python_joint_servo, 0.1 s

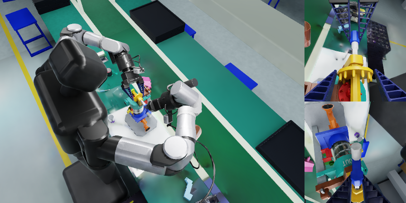R joints -87 -71 70 -99 -134 76 45, 293 -84 347, -34 48 -81, -93 -7 35, 19. L joints -51 69 -44 -118 -57 -49 -57, 286 -4 345, -12 -87 -47, -93 -6 35, 66. Camera 26 -536 1228, 29 45 -84, 83 -55 0
right.servo_j([-1.510, -1.239, 1.222, -1.735, -2.340, 1.321, 0.787])
right.gripper.move(0.019)
left.servo_j([-0.898, 1.196, -0.770, -2.054, -0.997, -0.860, -0.992])
left.gripper.move(0.066)

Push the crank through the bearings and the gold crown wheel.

right.servo_j([-1.515, -1.226, 1.223, -1.736, -2.337, 1.314, 0.797])
right.gripper.move(0.003)
left.gripper.move(0.067)
